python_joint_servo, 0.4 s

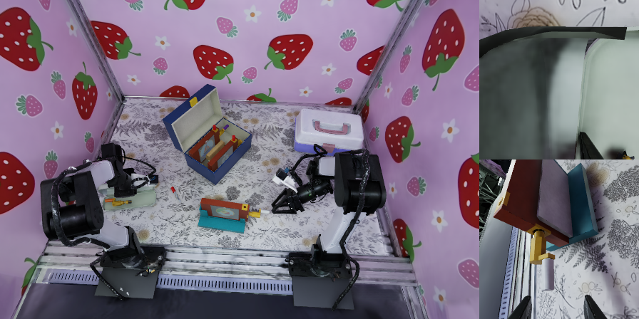R joints 1 103 45 -66 -58 -79, 172 -160 77, -29 85 -45, 74 -9 -66, 44. L joints 17 83 37 -31 1 96, 248 374 22, 23 4 -97, -96 -18 -23, 34. Camera -194 -42 911, 56 1 -83, 4 -100 1
right.servo_j([0.011, 1.792, 0.790, -1.147, -1.016, -1.385])
right.gripper.move(0.044)
left.servo_j([0.304, 1.444, 0.653, -0.538, 0.023, 1.673])
left.gripper.move(0.034)

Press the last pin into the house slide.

right.servo_j([0.007, 1.805, 0.775, -1.199, -1.073, -1.416])
left.servo_j([0.334, 1.231, 0.408, -0.217, 0.060, 1.699])
left.gripper.move(0.033)
